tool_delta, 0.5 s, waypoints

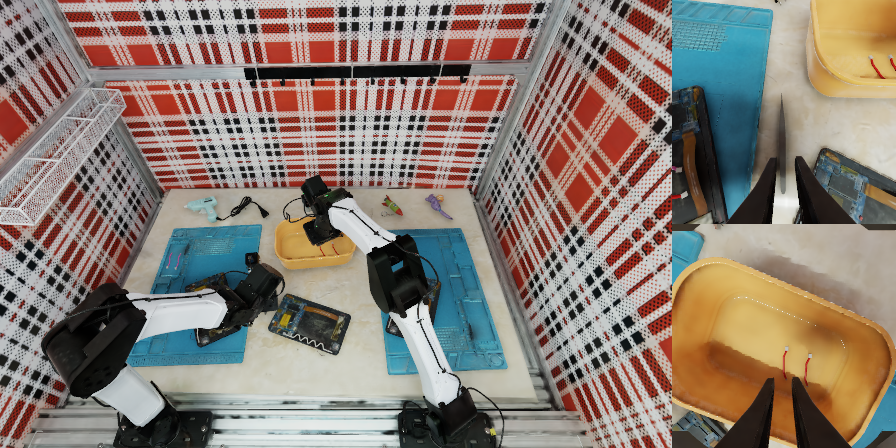R -59 796 620, -17 93 32, 87 -1 49, 18. L -213 824 454, -3 78 63, 99 -4 10, 19. Camera 873, -1 76 65, 100 2 0

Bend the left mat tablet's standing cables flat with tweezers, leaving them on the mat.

R525497448501510498501 L501500500500501499501
